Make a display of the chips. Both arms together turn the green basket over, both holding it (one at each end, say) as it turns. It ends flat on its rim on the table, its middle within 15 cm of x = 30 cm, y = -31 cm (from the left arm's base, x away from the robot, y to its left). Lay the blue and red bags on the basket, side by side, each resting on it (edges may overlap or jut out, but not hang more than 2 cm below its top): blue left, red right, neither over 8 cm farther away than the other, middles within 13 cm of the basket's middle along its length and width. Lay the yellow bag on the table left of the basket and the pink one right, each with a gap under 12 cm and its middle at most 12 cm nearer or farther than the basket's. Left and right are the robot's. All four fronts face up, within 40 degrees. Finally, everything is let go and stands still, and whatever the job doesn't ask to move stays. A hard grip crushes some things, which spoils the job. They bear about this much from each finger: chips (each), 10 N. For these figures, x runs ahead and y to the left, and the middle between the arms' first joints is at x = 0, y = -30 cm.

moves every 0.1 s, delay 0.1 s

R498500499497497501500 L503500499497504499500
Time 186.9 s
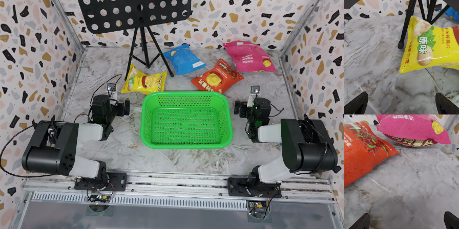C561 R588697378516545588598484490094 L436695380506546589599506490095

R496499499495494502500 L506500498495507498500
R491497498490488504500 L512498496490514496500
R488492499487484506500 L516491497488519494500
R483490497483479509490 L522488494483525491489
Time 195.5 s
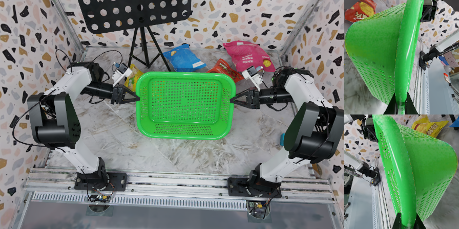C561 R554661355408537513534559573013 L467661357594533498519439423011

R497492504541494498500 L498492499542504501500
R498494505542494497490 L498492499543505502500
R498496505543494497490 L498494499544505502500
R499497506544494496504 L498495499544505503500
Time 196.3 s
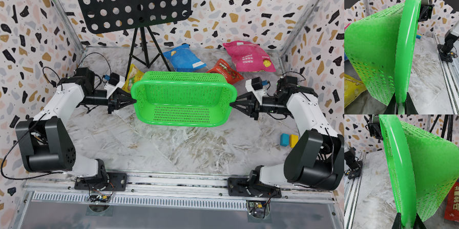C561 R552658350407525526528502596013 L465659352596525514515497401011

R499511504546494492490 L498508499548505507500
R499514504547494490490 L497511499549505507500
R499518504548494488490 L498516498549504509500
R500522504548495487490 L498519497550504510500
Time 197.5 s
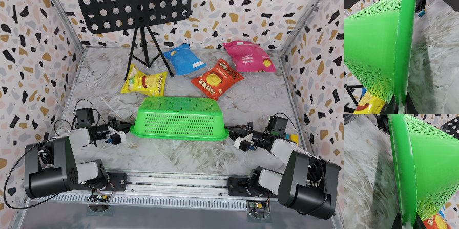C561 R550685334407509537515420558013 L462687337594512531509580441011

R503531507515504483514 L501526499515499514504
R503530507504505483500 L501525499506498514500
R503532506495506482505 L501528497497497515508
R505534506491507481493 L500533495491495517505
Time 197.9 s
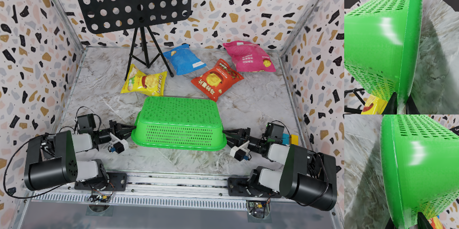C561 R549690332408514538510417555025 L462691337593515533504585447017

R506538505490507479500 L500536492489495518508
R506540504490507478504 L500539490489496520506
R506539504491505478516 L500541489489496520515
R506537504493505478514 L500540489489497520512
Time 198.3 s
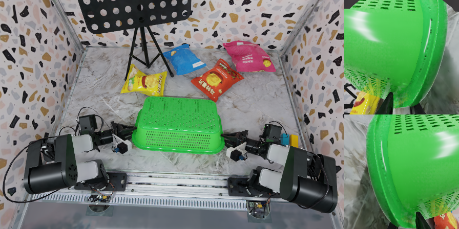C561 R549698331413531538501423564030 L462698337589530535495581442030

R506528507496504483506 L500531490491498516506
R506520508498504487500 L500522492494499511500
R506514509500503491500 L501516492495500507500
R506511510501503492500 L501514492495500505500
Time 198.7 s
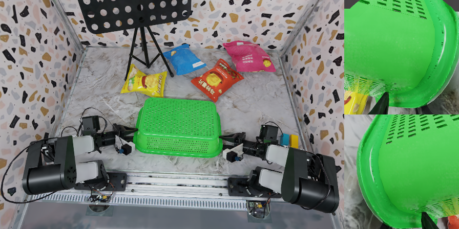C561 R550703331416539537495426568036 L461702337585540535489578439037

R506510510501503492500 L502513492496500505500
R506509510502503493500 L502512492496500505500
R505507510502503494500 L501510492497500504500
R504504509503502496500 L501506495
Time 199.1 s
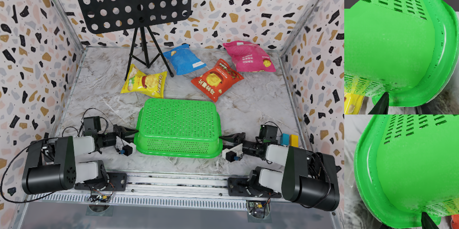C561 R550705331418543537494428569036 L462705336583543534486576437037

R503502508503501496500 L501504496
R503501507503501497500 L501503497
R502500506503501498500 L500502498
R501499506503500499500
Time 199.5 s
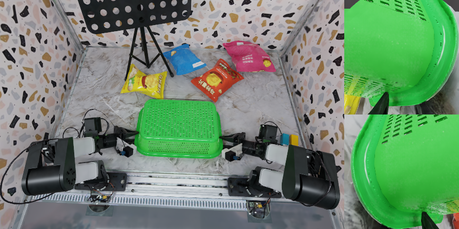C561 R551706331419545538492428569036 L462705335583545534485576436037

R501499505
R501499504
R501498503
R500498503
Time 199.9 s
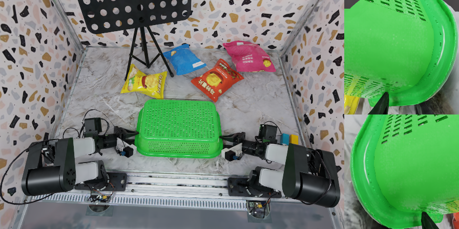C561 R551706332419545538492428569036 L462706334583545534485575436037

R500498503
R500498502
R500499502
R501499501
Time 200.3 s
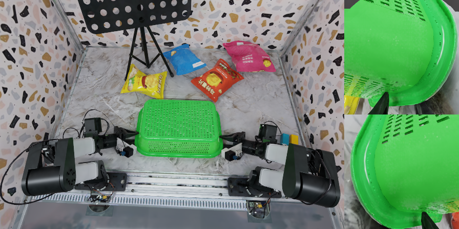C561 R551706332419545539492427568036 L462706334583545534485575436037

hold
R503499501497502502500 L496499501497498498500
R507498501493504503500 L493499501494496497500
R512497501485509507500 L488498501486493493500
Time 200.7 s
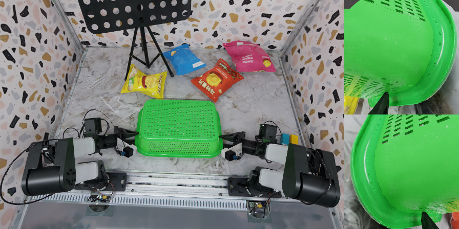C561 R552705333420545539494429570036 L461706333583546532487572432037

R516497500479512510500 L484496503481490491500
R519498498471515513500 L479494505475486488500
R520497495465517517500 L478494503471484485500
R525494502469519517500 L478496500466482483500
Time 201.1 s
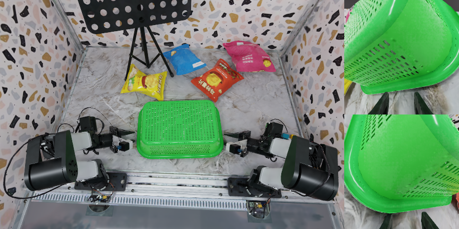C561 R559704335421545542514447584036 L455705336583545534506553416037

R529492508474521516500 L479496499464482483500
R531490526489517510500 L479494507462482483500
R532488542502513504500 L478492515460482482500
R533489556513508498506 L477492525459482482500
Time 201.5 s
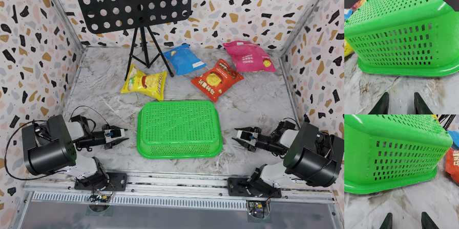C561 R568702343424542550532458585036 L449703339583544533525523406037

R536490565520506494506 L475493532457481482500
R538491571523505491507 L473494539457481482506
R539491574526504490500 L472494545456481482506
R538490575527504488505 L472494549456480481507
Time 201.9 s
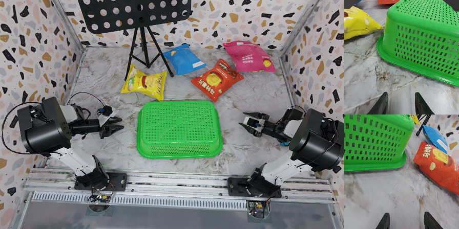C561 R581700365430536562532438572045 L441700355585543531543477413043

R537490575529504487500 L473494552456480480500
R537488575530505486500 L475495554456479478505
R538487576530506485500 L477495555456479477500
R539485577531509484500 L482495553457480475500
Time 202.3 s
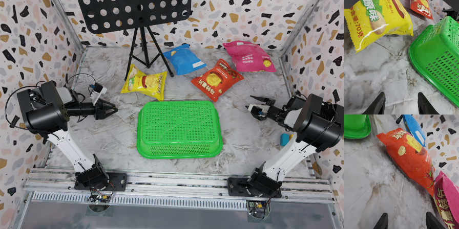C561 R591698385435527571526420555048 L433698373586541531551444435048

R540485577531511484500 L485495552458481474500
R539486571530513485500 L491497544462484474500
R538487565528515487500 L496498537465486475500
R532487551524514490500 L500500524472489478500
